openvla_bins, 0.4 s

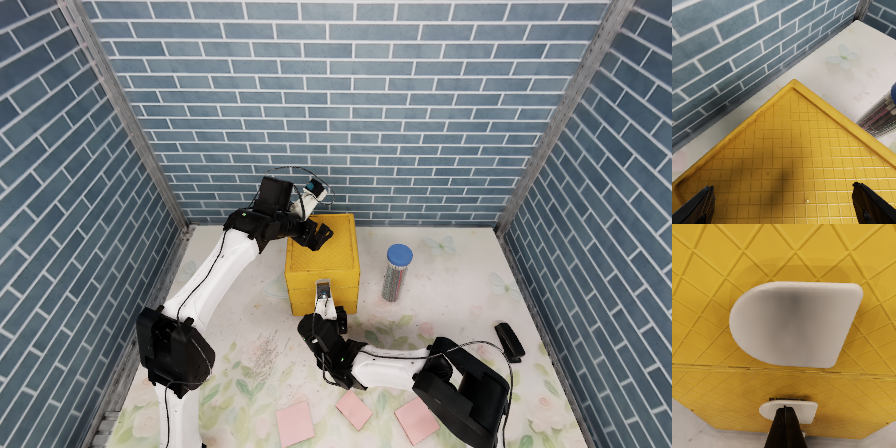R -33 206 857, -10 -46 88, 99 -9 7, 0. L -53 3 840, 52 2 85, 74 50 -46, 93. Camera 888, 0 -68 -73

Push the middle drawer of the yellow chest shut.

129 135 124 129 129 131 0 128 130 132 129 128 128 255
